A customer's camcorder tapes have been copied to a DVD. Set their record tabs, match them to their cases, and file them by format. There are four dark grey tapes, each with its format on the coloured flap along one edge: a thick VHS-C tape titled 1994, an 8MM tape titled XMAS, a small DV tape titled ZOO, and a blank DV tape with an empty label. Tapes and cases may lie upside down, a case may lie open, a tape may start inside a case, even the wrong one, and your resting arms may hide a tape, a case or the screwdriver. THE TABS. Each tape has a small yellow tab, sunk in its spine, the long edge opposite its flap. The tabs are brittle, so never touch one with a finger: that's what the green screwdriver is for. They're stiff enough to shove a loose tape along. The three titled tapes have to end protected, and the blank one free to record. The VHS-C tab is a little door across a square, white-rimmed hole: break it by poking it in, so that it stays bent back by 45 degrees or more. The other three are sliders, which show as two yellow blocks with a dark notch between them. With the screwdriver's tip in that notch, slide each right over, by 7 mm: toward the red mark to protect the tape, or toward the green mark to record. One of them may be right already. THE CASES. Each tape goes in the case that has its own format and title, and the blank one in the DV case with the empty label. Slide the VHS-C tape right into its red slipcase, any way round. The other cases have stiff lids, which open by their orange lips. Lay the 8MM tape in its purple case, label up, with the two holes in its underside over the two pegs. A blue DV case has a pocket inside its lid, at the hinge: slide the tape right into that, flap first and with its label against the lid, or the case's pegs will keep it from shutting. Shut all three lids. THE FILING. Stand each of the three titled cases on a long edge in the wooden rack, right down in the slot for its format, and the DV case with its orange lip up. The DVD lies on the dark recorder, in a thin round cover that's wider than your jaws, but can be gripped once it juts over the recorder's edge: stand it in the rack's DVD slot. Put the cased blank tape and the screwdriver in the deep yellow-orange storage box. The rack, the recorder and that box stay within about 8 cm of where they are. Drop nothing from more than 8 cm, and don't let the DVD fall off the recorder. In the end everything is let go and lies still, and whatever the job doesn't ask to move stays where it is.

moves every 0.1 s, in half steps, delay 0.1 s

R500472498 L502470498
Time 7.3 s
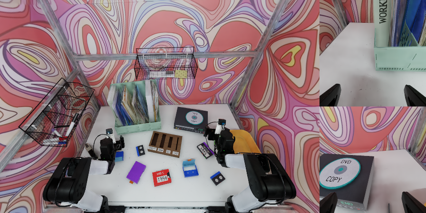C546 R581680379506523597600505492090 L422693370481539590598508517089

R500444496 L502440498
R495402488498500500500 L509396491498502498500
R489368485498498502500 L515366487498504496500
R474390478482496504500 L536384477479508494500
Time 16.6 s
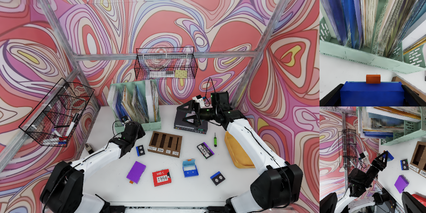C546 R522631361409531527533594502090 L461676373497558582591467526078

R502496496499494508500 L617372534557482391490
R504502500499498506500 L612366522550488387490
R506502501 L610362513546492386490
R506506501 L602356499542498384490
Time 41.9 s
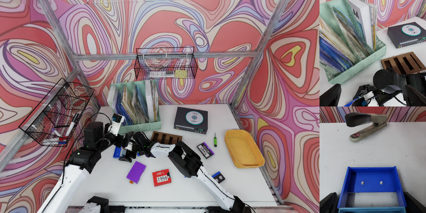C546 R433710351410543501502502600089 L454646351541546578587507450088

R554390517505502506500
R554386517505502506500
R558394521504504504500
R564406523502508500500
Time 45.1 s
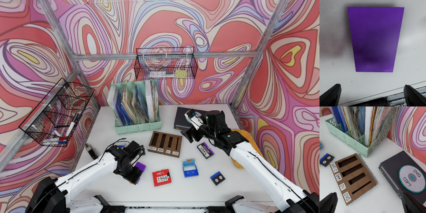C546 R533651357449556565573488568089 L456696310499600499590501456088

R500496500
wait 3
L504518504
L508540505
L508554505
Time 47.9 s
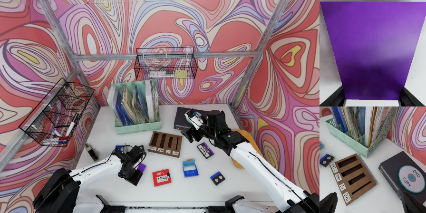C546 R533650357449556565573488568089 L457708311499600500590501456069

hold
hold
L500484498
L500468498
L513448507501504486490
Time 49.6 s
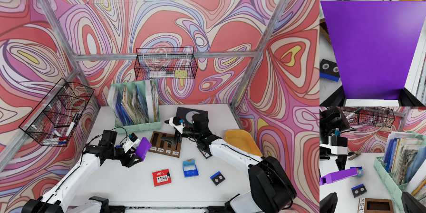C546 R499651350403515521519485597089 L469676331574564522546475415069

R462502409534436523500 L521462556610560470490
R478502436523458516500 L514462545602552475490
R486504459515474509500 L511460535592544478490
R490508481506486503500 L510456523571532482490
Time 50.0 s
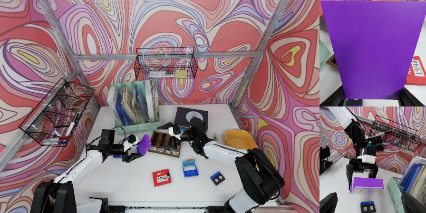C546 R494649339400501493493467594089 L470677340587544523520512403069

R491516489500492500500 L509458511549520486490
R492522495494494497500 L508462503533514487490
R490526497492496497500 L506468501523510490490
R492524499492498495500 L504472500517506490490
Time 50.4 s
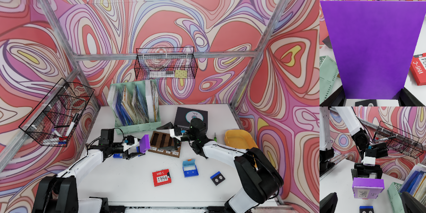C546 R494649337401500490490465593089 L471675341589538523514525404069

R494514499496500496500 L502474500515506493490
R498506498 L502478500511504493490
L502480500510502495490
L502486500506502497490
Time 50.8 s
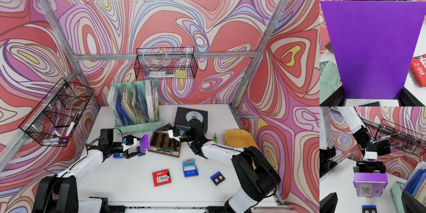C546 R493651337401501488489467594089 L471673342591534523513530405069

L500492498
hold
hold
hold
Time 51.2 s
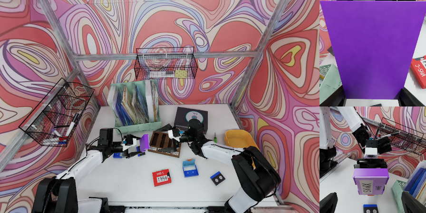C546 R493652337401502488488468594089 L472671342592533523512532406069

R500496500
R500496500
R500496500
R500496500
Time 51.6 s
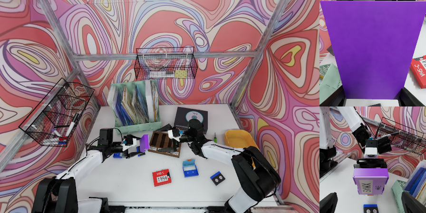C546 R493652337401502488489468594089 L472672341592533523512531406069

R502496500
R502496500
R502496500 L500498504
R502496500 L500498504
R502496500 L500498504
R500496500 L500498504
L500498504
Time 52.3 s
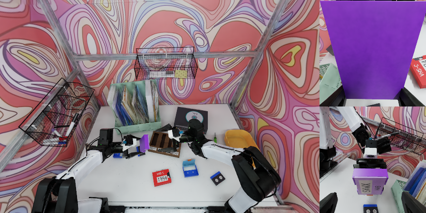C546 R493652337401502489489468594089 L472672341592533523512531406069

L500498504
hold
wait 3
R478500500498500498500
R456502500
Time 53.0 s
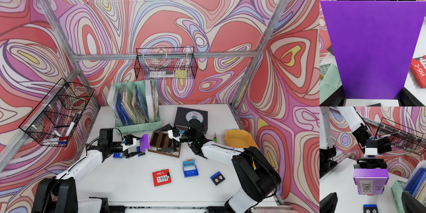C546 R493652337401502489489468594089 L471671341591533523513531406069

R440502501496500496500
R432506506
R443514513494504495500
R453518514494504495500
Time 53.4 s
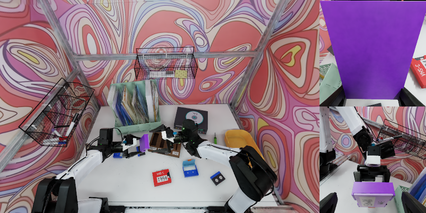C546 R485650334401502487487467594089 L471671342591533523513531406069

R471516515494504497500
R483512516496504498500
R489512515
R491510513
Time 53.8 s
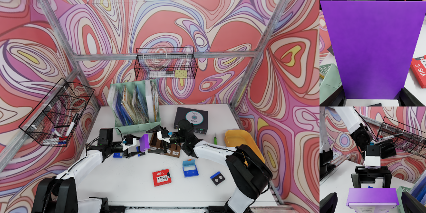C546 R481651335401503488488468594089 L471671342591533523513532406069

R491510511
R491510511
R493508509
R494500505
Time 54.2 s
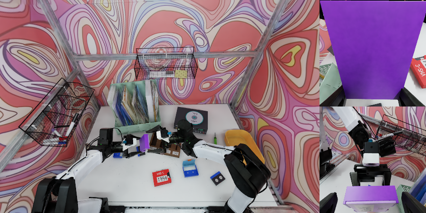C546 R481652336401503489488470595089 L471671342591533523513532406069

R498496500
R498494498
hold
hold
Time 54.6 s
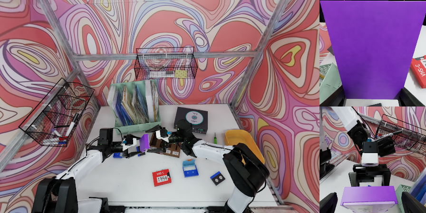C546 R480652336401503489488470595089 L471671342591533523513532406069

hold
hold
R500500500500500500460
R500500500500500500460
R500500500500500500460
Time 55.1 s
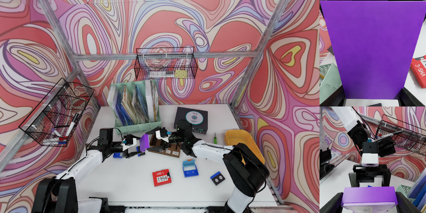C546 R480652336401503489488470595070 L471671342591533523513532406069

R500500500500500500460
R500500500500500500460
R500500500500500500460
hold
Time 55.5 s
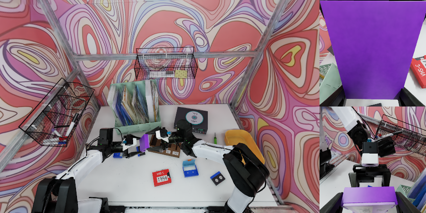C546 R480652336401503489488470595070 L471671342591533523513532406069

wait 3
L500500500500500500521
L500500500500500500521
L500500500500500500518
hold
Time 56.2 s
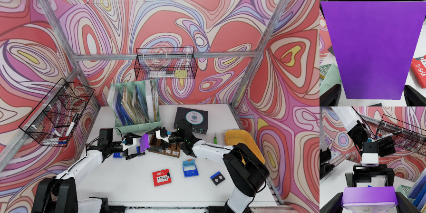C546 R480652336401503489488470595070 L471671342591533523513532406088

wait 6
R501494516481506494490
R505486530463510489490
R506476546434518484490
R511472553414524479490
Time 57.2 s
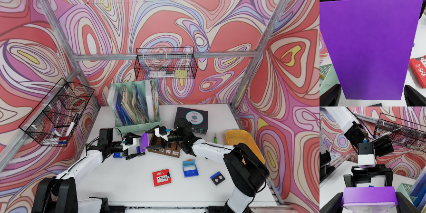C546 R479651338401504490489479597070 L471671342591533523513532406088

R519470555400530477490
R527468554392534477490
R536464545390536478490
R539462537388538480490
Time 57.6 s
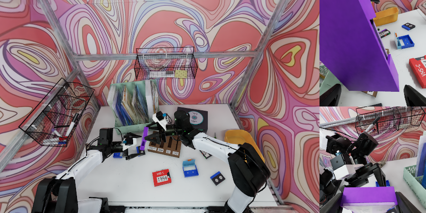C546 R479647347401513500503525597070 L471671342591533523513532406088

R541474533388538482490
R543488530388538482490
R541522533386538480490
R539544537386536480490
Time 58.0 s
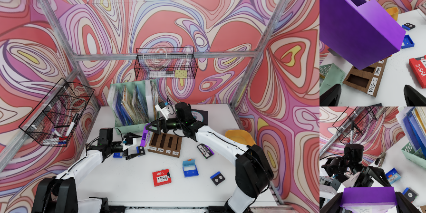C546 R483642353403524508523568569070 L471671342591533523513532406088

R534580541384534480490 L486496495
R530610544382534478490 L469492491
R532624539381534476490 L451486486500500502500
R533616533386534478490 L440482477502502504500
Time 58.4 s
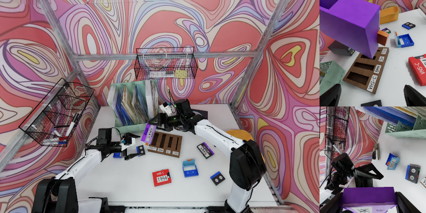C546 R486653361408538508539590519070 L468671342591534525514530406088

R534600527390536481490 L475512472510500525500
R536592521394536483490 L513546467514498547500
R535578511406532486490 L544552480527480554500
R530564503419528489490 L543546508539458555500
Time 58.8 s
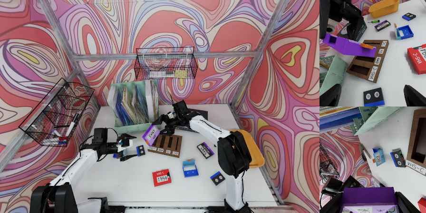C546 R490670367414551502547581465070 L466672339586544526510537407088

R524536494445516495490 L527504538549432528500
R513512491466508499490 L517460561558416503500
R509496491482502504490 L501430562555418481500
R505492494488500505490 L493412557547426466500
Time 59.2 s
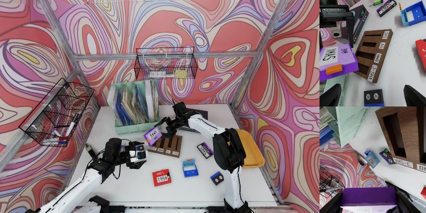C546 R493677368417555498546566441070 L476677335570550550517557419088

R507494491490498505490 L482426550533444469500
R507494493492498505490 L477448538522460478500
R506494495494498505490 L478466528515474487500
R504496498 L485478517511484491500
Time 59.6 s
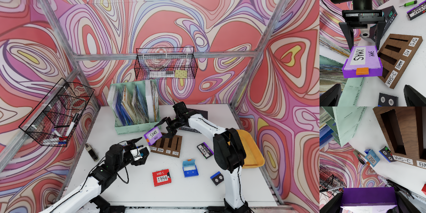C546 R493677367416555496545565438070 L476669340561535571540564434088

L491484509509490493500
L493488507508494495500
L494490505506496495500
L498490502506498497500
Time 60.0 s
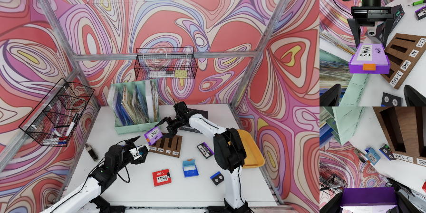C546 R494676367416553495544564438070 L475668342558532575544565438088

L498494500
hold
hold
hold
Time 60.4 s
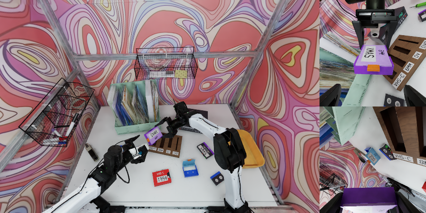C546 R494676367415553495544564438070 L474666342557529576546566440088

L502504500
L502504500
L500504500
hold
L500504500
L502504498
L502504498
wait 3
L500502500498500500460
L500500500498500500460
L500500500498500500460
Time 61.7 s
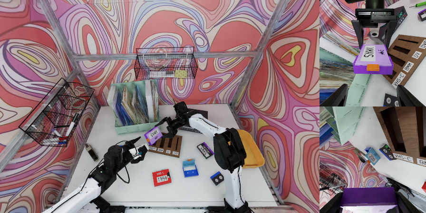C546 R494676367415553495545565438070 L474667342557530576546566440049

L500500500500500500460
L500500500500500500460
L500500500500500500480
hold
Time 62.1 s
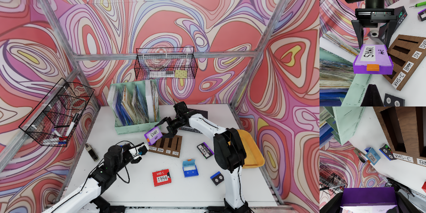C546 R494676367415553495545565438070 L474667342557530576546566440000

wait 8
L513502511498502500500
L526504524
L531498529
L533482533506502495500
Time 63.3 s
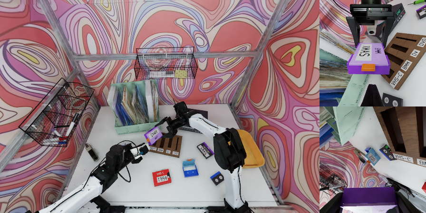C546 R494676367416553495545565438070 L477672344557536574542564436000

L528458522511500491500
L527436516515498489500
L529434508513498491500
L525440508509496491500
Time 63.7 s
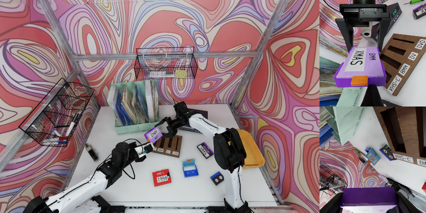C546 R494676367416553495545565438070 L481671345559535573541565436000

L525448508505494494500
L525452512503492494500
L527454514503492494500
L527456516503490494500
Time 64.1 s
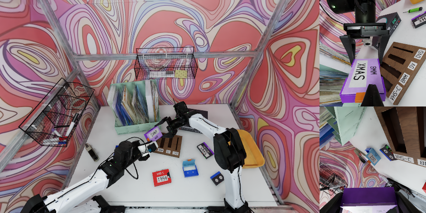C546 R494676367415553495544565438070 L486665344561532572541566436000

L529462514502492496500
L531462513500492496500
L536462517500492496500
L540462519500492496500
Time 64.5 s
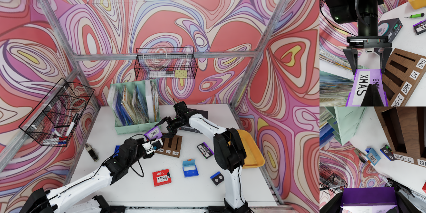C546 R494676367415553495544565439070 L492661345561531573541566437000

L544466522500492496500
L546468526500492496500
L547470532500492496500
L549472538500492496500
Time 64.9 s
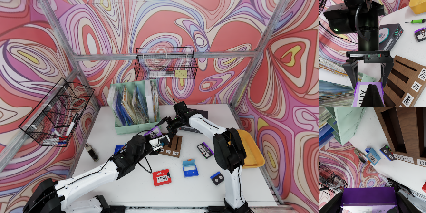C546 R494676367416553495545565438070 L500658347560532573541566437000

L545476538501492494500
L541482537501494494500
L533484531501494494500
L531476531503494492500
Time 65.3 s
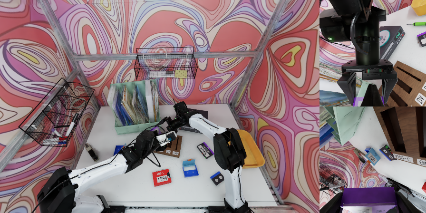C546 R494676367416553495545565438070 L507658352559534573540566437000

L522470524505494490500
L514470517505496490500
L507472511503496492500
L505472510503496492500
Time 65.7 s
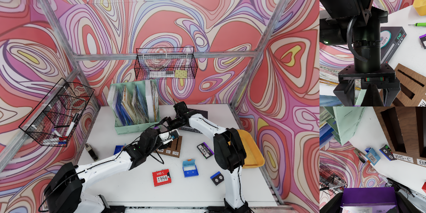C546 R494676367416553495545565438070 L510658355559534573541566437000

L491466491503496492500
L475464470503496492500
L460460453503496494500
L449462440502496496500
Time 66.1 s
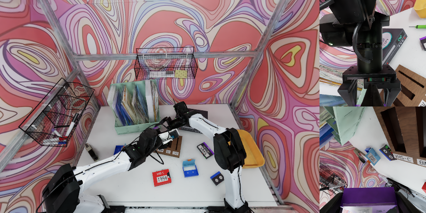C546 R494676367416553495545565438070 L509655353559532574542566438000

L460478459
L474500480
L486518495494496503500
L490524497494496505500
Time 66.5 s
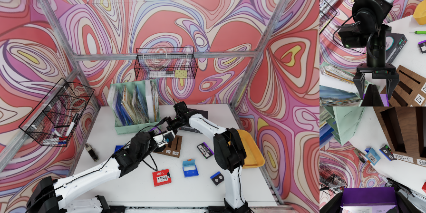C546 R494676367416553495545565438070 L505649347560528575544566440000

L492518499494496503500
L492514499
L494512499
L496508498
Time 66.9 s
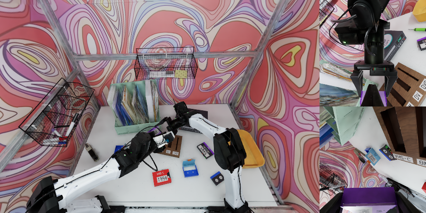C546 R494676367416553495545565438070 L504651347559530575544566439000

hold
L500496500
L500496500
L500496498
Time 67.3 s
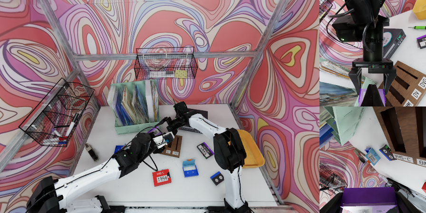C546 R494676367416553495545565438070 L503652347558531575544565439000

L500494500
L500496500
L500496500
L500496498
L500496500
L500496500
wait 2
L490500495
L479502492
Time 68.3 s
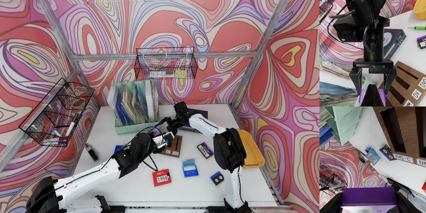C546 R494676367416553495545565438070 L503651347558531575545565439000

L458512484
L446520481
L434528482
L434530482
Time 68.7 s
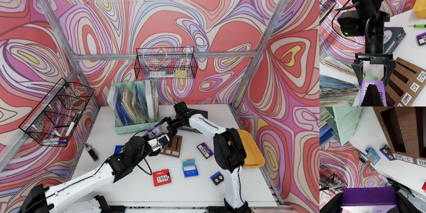C546 R494676367416553495545565438070 L496652344558530576546565439000

L461522485
L485516491500506504500
L502512498501506506500
L502514500499504506500
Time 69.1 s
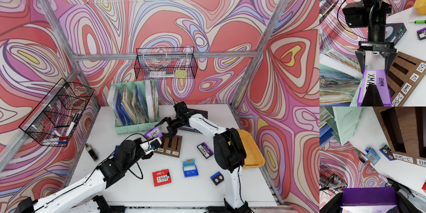C546 R494676367416553495545565438070 L490654341558529576547564440000

L500512502
L500512502
L500510502
L500510502
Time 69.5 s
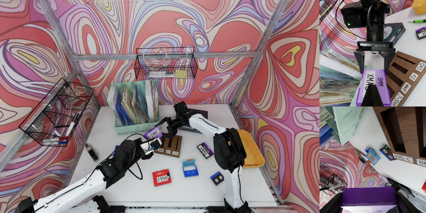C546 R494676367416553495545565438070 L490655341559529575546565439000

L500508502
L500504502
hold
hold
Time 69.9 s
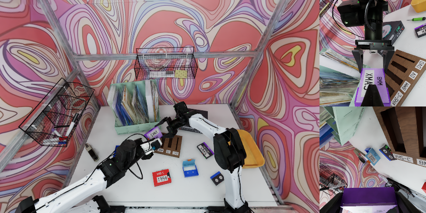C546 R494676367416553495545565438070 L490656341559531575544565439000

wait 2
L486510501
L470522503
L458532504
L456524500
